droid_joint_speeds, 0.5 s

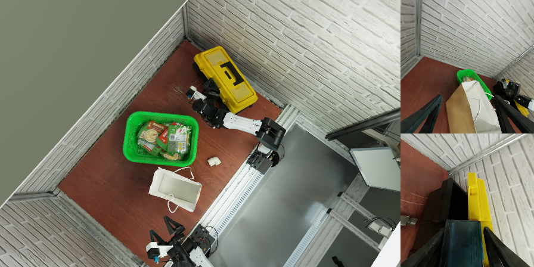R joints 13 93 59 -1 59 -35, 423 -363 197, 58 -76 -30, -15 -45 88, 62. L joints -5 29 66 -48 9 -27, 185 258 393, 95 -23 -21, -11 -87 47, 88. Camera 171 26 1443, 11 -14 -98, -78 -62 0

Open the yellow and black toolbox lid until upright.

[0.00, 0.00, 0.00, 0.00, 0.00, 0.02, 0.34, 0.00, 0.00, 0.00, 0.00, 0.00, 0.00, 0.00]
